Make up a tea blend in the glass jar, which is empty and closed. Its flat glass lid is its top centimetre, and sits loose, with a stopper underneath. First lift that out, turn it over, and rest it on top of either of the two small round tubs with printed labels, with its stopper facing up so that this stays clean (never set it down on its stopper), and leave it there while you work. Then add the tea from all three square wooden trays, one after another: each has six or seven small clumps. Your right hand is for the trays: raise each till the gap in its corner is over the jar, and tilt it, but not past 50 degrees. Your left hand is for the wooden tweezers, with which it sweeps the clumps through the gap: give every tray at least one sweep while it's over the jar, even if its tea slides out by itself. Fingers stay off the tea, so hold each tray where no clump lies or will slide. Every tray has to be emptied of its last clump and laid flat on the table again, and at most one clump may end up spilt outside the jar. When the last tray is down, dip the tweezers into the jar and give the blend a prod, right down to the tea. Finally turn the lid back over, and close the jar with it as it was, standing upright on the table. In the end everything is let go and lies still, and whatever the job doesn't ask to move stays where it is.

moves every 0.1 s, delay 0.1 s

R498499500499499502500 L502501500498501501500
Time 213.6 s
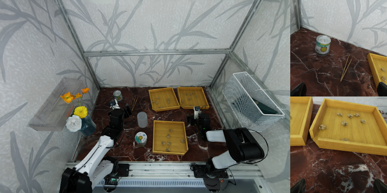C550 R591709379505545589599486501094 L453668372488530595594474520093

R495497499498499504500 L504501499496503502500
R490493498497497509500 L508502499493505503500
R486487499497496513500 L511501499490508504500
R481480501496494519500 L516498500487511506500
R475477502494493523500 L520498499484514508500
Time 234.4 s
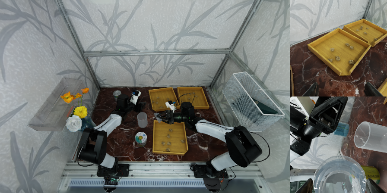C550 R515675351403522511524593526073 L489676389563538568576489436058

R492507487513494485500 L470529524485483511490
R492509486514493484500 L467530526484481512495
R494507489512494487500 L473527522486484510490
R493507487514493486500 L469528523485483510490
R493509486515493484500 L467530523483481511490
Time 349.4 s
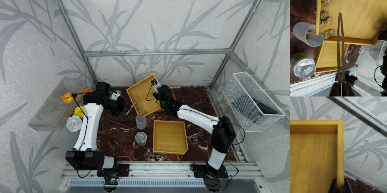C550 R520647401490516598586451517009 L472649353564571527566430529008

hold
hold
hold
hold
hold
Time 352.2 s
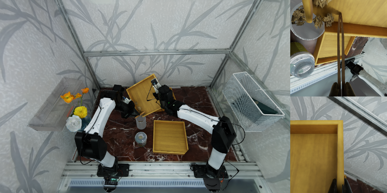C550 R520648401490517598586452517009 L484665351567574500570436532008

L485512486494495503492
L486508482496495503492
L487503479499496503492
L487492473504496502492
L487484468509496501492
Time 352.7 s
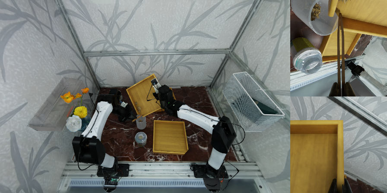C550 R520648401490517598586452517009 L480668347567575502569438538008

L487477484510495501492
L487474503510494501492
L488475521508494502492
L489476529507494502492
L490480526506495502492
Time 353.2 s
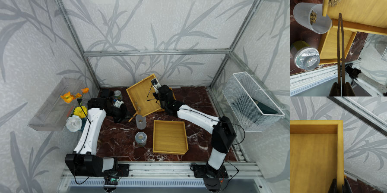C550 R520647401490516598586452517009 L475658346567573518566432532008

L491483523505496501492
L492488517503497502492
L494491514502498502492
L496495507
L496499502
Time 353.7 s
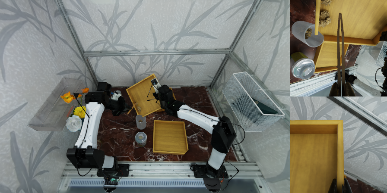C550 R520647401490516598586452517009 L473651354566571525565430529008

L497501500
L497501499
L497501499
L497501499
L497501499
L498501500
hold
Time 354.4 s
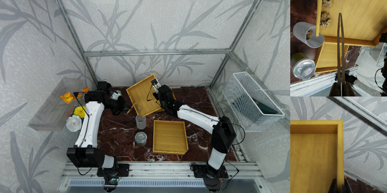C550 R520647401490516598586452517009 L472651355565572525565431530008

hold
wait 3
L498501506500499500492
L495502513499498499492
L492506523498497499492
L490509530497496499492
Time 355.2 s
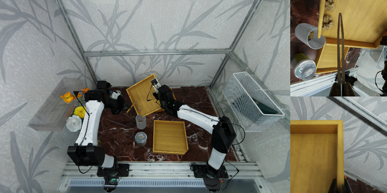C550 R520647401490516598586452517009 L471652357564573525565431532008

L495511529496498499492
L499512526496500499492
L503511517497501499492
L504510509497502499492
L507508499498502499492
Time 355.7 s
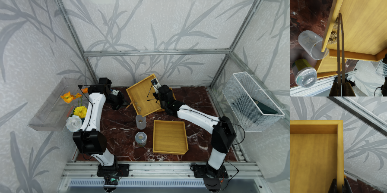C550 R520647401490516598586452517009 L469657366563574521564434539008

L509507492498503499492
L511509487497503499492
L512510483496504499492
L512509481497504499492
L512508479496504499492
